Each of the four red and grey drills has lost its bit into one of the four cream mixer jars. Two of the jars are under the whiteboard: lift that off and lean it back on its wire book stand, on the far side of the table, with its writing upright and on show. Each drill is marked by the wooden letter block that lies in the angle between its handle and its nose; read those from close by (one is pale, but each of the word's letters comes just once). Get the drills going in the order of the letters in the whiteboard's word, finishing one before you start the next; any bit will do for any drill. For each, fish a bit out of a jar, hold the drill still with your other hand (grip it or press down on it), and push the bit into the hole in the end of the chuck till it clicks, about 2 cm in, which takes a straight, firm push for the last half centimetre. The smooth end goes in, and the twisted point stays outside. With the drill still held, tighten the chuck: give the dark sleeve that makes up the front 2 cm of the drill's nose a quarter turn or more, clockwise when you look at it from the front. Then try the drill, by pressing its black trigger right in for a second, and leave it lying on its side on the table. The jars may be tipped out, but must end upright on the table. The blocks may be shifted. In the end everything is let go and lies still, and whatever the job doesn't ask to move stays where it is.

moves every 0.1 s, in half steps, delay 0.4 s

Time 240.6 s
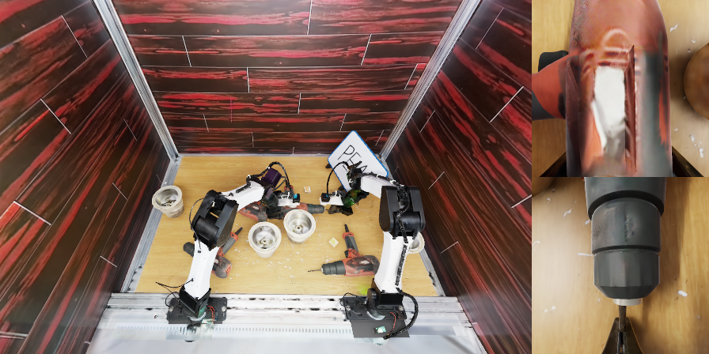C551 R571724379448585498499502600004 L517717378545588511503511401067

L506510494
L507510496
L507510496
L507510496
L506510494
L507510496
L506510494
L507508496
L506510494
L506510494
L507510496
L507510496
L507510496
L506510494
L505506496
L502502499500500500490
L500500500
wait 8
R500500500 L500500500499500496490
hold
hold
R500500500500500500519
R500500500500500500519
R501500502502500499515
R500500513506500500500
R500500513506500500500
R500500513506500500500
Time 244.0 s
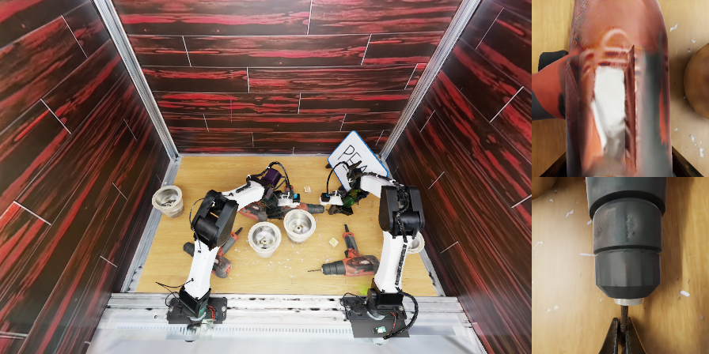C551 R571724378448585496500504600014 L517717378545589511502511401067

R501500516510500499500
R502500520512500498500
R507500523518500498500
R513498527524500497500
R519496527528500495500
R524494530530500495500
R529492533534500493500
R531490532534500493500
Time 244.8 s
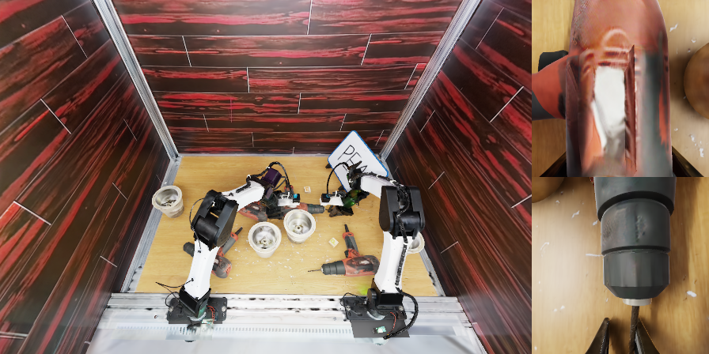C551 R570724378448585496500504600021 L517717378545589511502511401067

R538488534537500490500
R543488537536500488500
R550486539538500486500
R555486539539502483500
R559484540539502483500
